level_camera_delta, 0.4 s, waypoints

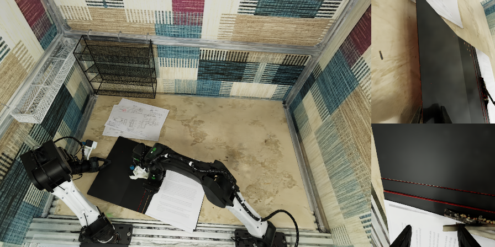R -117 919 293, -17 95 -26, 24 29 93, 50. L -346 943 422, 77 49 42, 62 -73 -28, 18. Camera 967, 2 82 57, 100 -3 0

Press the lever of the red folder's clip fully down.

R496510492503501500501 L500500500500500500496
